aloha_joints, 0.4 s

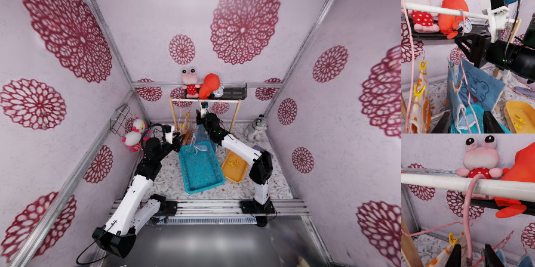R joints 41 114 106 7 19 2, 490 62 387, 92 38 -1, 38 -92 -3, 25. L joints -16 52 54 -10 18 -7, 301 164 371, 82 -55 -11, -54 -83 14, 36. Camera -112 56 891, 63 0 -77, 0 -100 0
[-0.277, 0.905, 0.944, -0.169, 0.311, -0.119, 0.39, 0.718, 1.996, 1.848, 0.128, 0.337, 0.042, 0.27]

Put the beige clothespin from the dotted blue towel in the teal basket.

[-0.277, 0.905, 0.944, -0.169, 0.311, -0.119, 0.40, 0.717, 1.996, 1.846, 0.109, 0.316, 0.052, 0.16]
